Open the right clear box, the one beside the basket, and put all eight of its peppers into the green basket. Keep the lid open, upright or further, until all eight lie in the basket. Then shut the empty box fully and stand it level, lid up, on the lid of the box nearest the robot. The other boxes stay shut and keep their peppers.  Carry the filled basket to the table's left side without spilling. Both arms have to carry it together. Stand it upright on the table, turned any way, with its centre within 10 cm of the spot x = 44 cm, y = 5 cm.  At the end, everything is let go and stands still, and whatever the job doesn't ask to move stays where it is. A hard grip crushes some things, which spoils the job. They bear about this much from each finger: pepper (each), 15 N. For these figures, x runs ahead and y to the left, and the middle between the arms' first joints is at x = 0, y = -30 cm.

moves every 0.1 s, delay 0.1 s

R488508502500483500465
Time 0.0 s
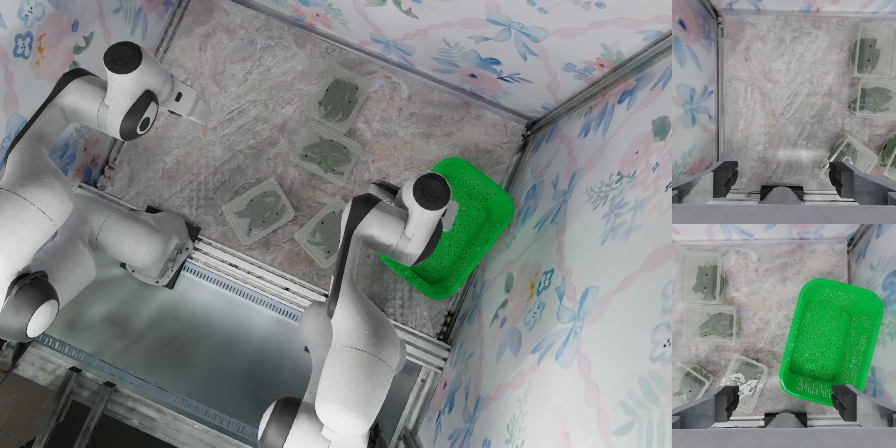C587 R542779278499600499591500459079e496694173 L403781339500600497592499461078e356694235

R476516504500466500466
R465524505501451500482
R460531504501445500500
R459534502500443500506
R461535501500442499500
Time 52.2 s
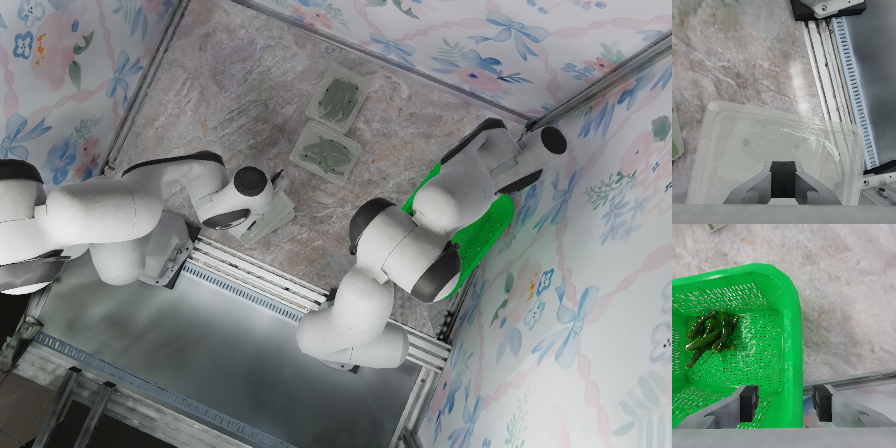C587 R608823300485597483561522576045e530709254 L448818280491599486439484423000e370687263

R504505501 L500505499
R503504502 L500505499
R501503502 L500505499
L500505499
L500505499
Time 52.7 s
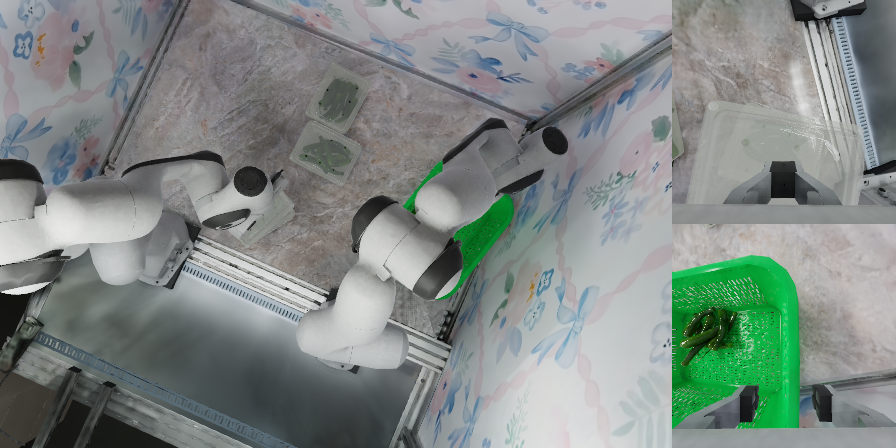C587 R609825301486597482561523576045e531710255 L448818280491599486439484423000e370687263

R499498500 L500505499
R499497499 L500505499
R499498499 L500505499
R499498499 L500505499
R499498499 L500505499
R499498499 L500505499
R499498499 L500505499
R499498499 L500505499
R499498499 L500490499
R499498499 L500476499
R499498499 L519469501498491502540
R498498499 L536463504498482501540
R498498499 L556461507497473500538
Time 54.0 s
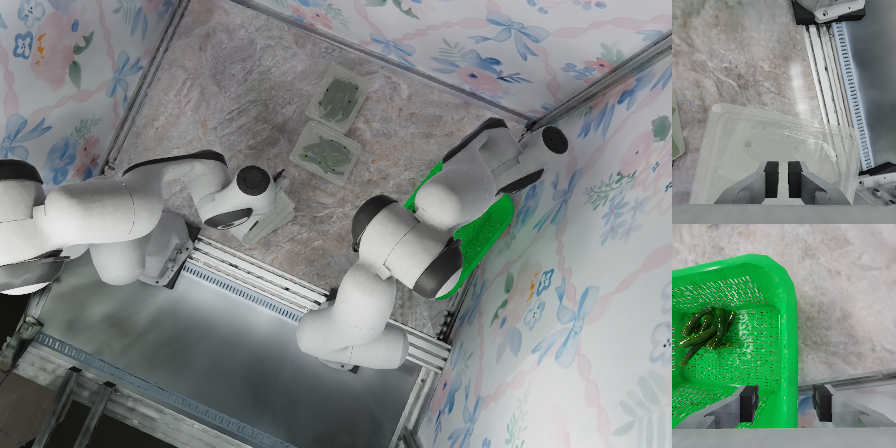C587 R609825301486597482561523576045e531711255 L452815279491598485445482419030e371687263

R498498500 L568464510497468500516
R498498500 L575471512496465502500
R498498500 L579478515495464503500
R498498500 L581484515494464503500
L582486515494464503500
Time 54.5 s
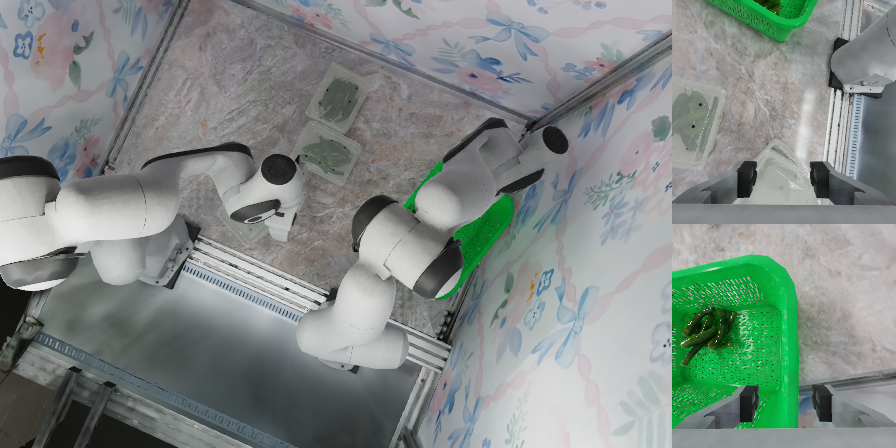C587 R609825301485597482561523576045e531711255 L477804281502598480485481403046e381688266

L582492512494464503500
L582496509494464502500
L582502505495464501500
R499501499 L583508503496464500500
R499501498 L584511501496464500500
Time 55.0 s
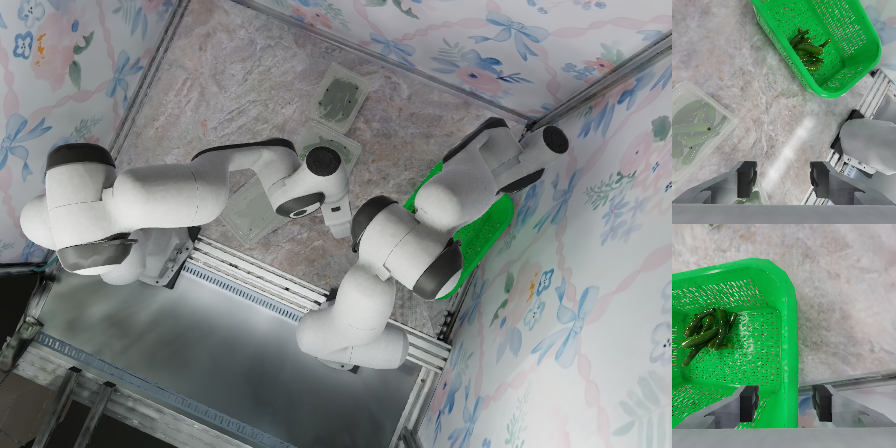C587 R609824301485597482561523576045e531710255 L505805281510597478531475408046e401694271

R500501498 L585512499496464500500
R500501498 L585512499496465499500
L585511500497465499500
L572516503499473499500
L561521506500481499500
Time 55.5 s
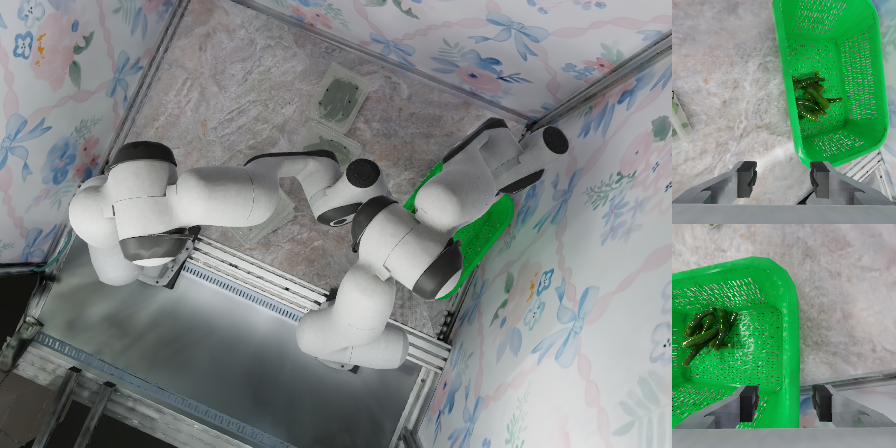C587 R609824300485597482561523576045e531710255 L533814276520595478569470434046e421706274

L545528508502490499500
L534533510503495499500
L523520513503498499500
L516505514503500499500
L513490515503500499500
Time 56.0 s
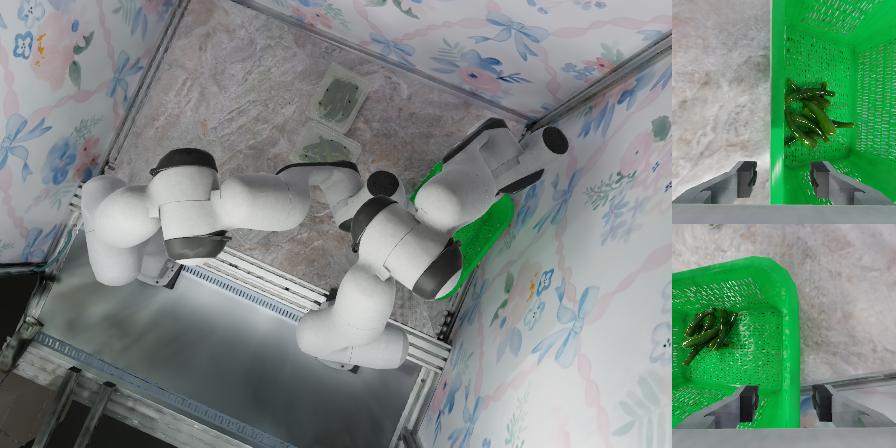C587 R609824300485597482561523576045e531710255 L542830274521595479575470441046e433717274

L510480515503501498500
L509477514504501498500
L507479514504501499500
L504482512503501499500
L500486508
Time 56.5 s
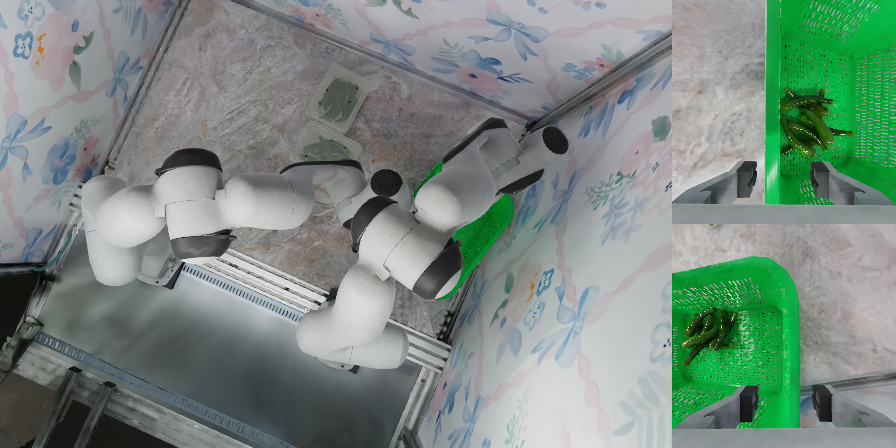C587 R609824300485597482561523576045e531710255 L546827277524595481574469441046e434719274

L496491503
L495496500
L495500499
L496502499
L496503499
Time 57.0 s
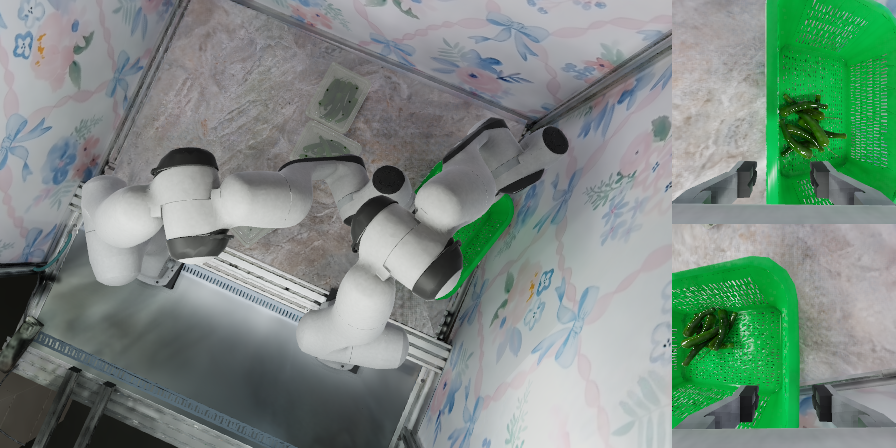C587 R609824300485597482561523576045e531710255 L545824278523596481574470440046e433717274

L497502499
L498501500
hold
hold
hold
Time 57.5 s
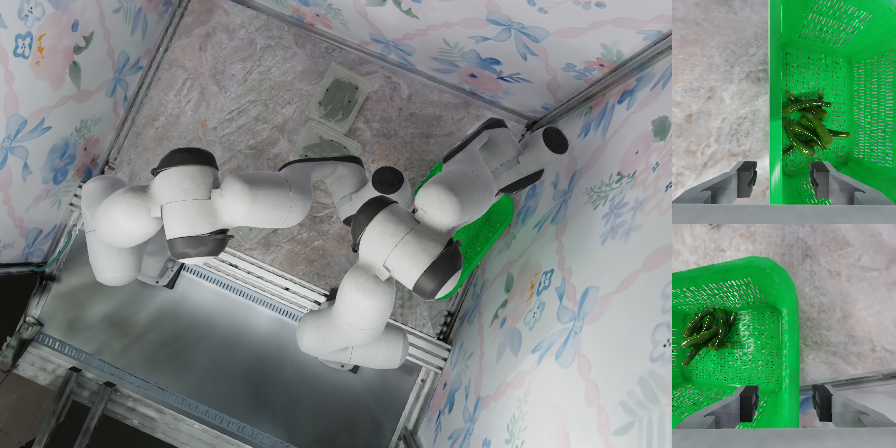C587 R609824300485597482561523576045e531710255 L544825278522596481574471440046e433717274

hold
hold
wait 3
R500509500 L501509500
R501517499 L502517499
R501525499 L502525498
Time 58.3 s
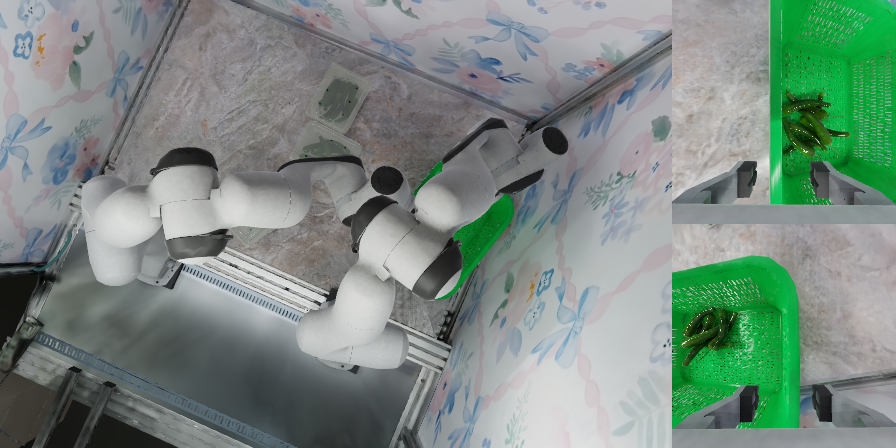C587 R609825300486597482561523576045e531711255 L544825278523596481574471440046e433718274

R502532499 L504531498
R504535500 L507535497
R506538501500501500500 L508536497
R508531502 L509528498
R508523502 L510519499
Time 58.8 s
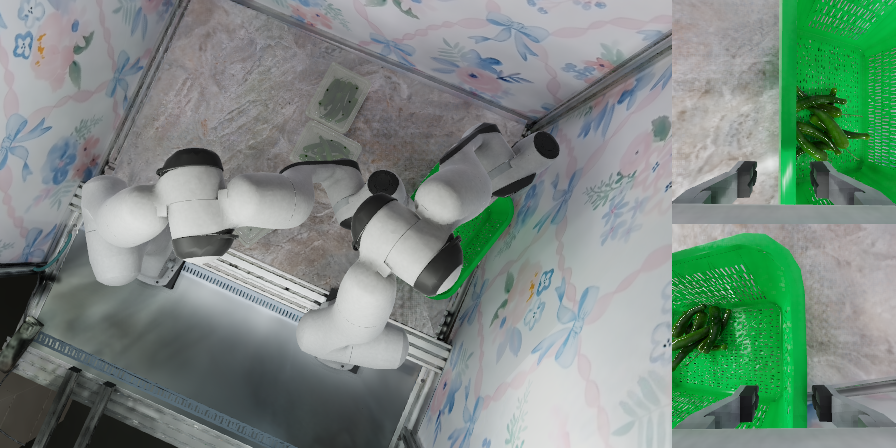C587 R608832299487597482562522575045e531712256 L542834277522596482575472441046e435720275

R507516503 L511510499
R507511504 L512506500
R507510505501500502460 L511505500499502499460
R507510505501500502460 L508505500499502500460
R507510505501499501470 L504505500499502500470
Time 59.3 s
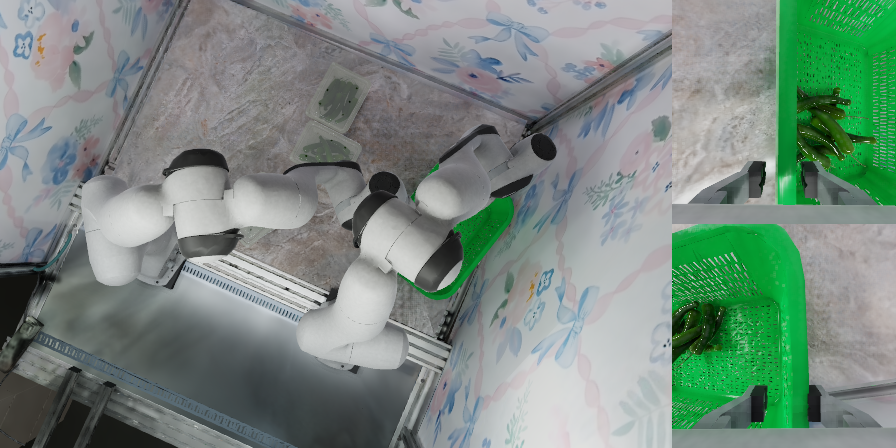C587 R608834299486598483562522575017e532714258 L545836277523596482575471440017e437723275

R506509504500499501484 L501504500499501501484
R504509504500499501484 L499504500500501501484
R504508503500499501484 L499504500500501501484
R503508503 L498504499
R503508502 L497504499
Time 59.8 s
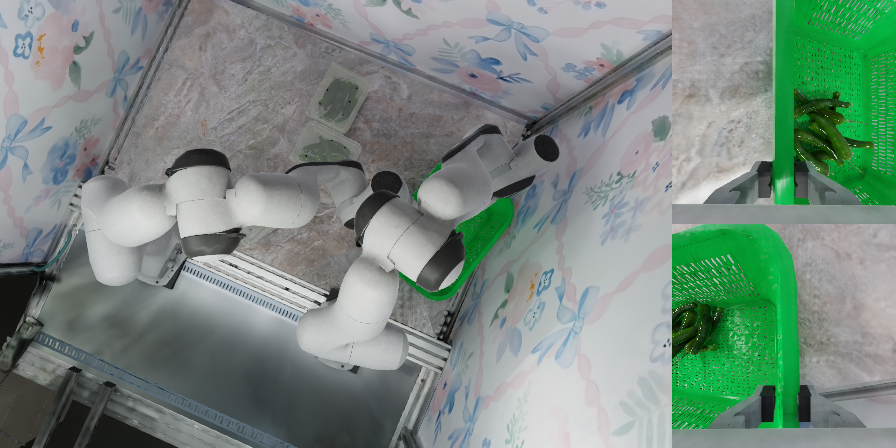C587 R609834299486598483562522576017e533714258 L546836278523596482574470440018e438724275

R502508502 L497504499
R502508502 L497504498
R502508502 L497504498
R502508502 L497503499
R502508502 L497503499
R502508502 L497503499
R502508502 L497503498
R502508502 L497503498
R502508502 L497503499
R502508502 L497503498
R502508502 L497503499
R499493502 L497491500
R497479501 L497479502
R493459506 L493460508
R489441511499501500490 L488441513500501500490
R485422516 L484422519
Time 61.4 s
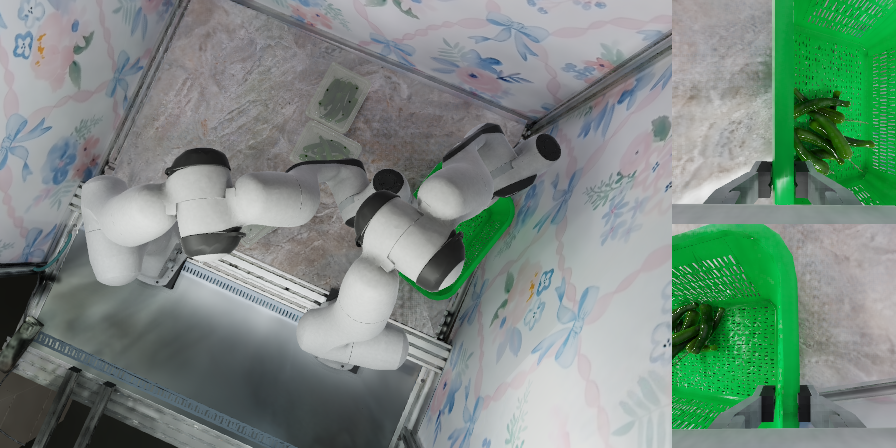C587 R609831300485598483561522576017e532713256 L546833279522596481574471439018e436721276

R481410517499502500490 L480409522501502500490
R477407517 L475405523
R474410515499503500490 L472406522501502499490
R469419515499504500490 L466415526502503499490
R466428516498506500490e488473464 L462423530502504498490
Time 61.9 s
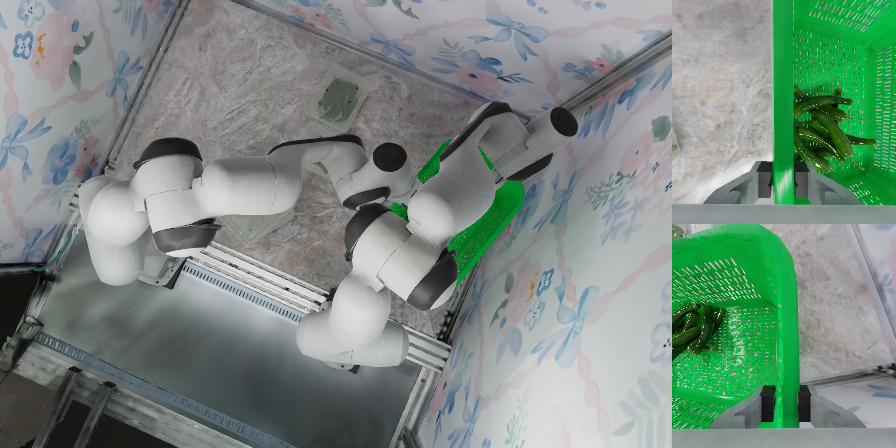C587 R605804309486598484563521575017e527705249 L542806289520596479573471438018e425710278

R461441518498510500490 L456435541502509498490
R458450518498514500490 L451444549501512498490
R453458519497516500490 L446453557501515498490
R450463520497517500490 L444458559500516498490
R446467519497517500490 L442462559500516498490
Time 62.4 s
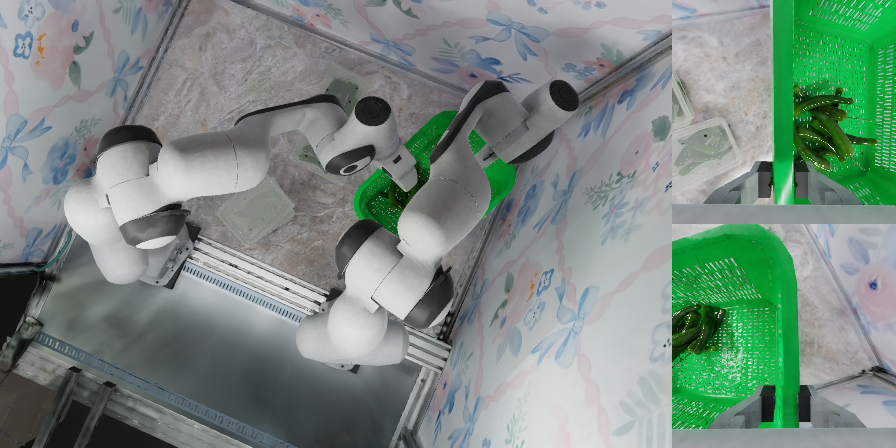C587 R593788320483598488574521564017e523700243 L527791310516596477562472426018e413702282

R444470517497517500490 L441464557500515497490
R440475514498517501490 L440468554499515497490
R438479511499517501490 L439471551499515496490
R433484508499518502490 L436476548499516497490
R430489504500518502490 L435480545499516497490
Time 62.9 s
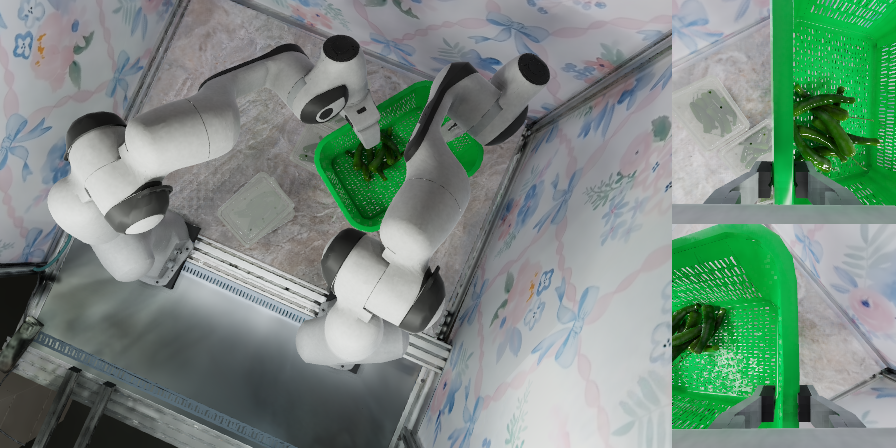C587 R573782330482598489586521546017e518697240 L507786335510596474544472415018e405698287

R427492502500518502490 L434482543499516497490
R426493501501519502490 L434484542500516497490
R424494501502519502490 L435483541501516498490
R423494501502519502490 L436483541501517498490
R422494501502519502490 L437482540501517498490
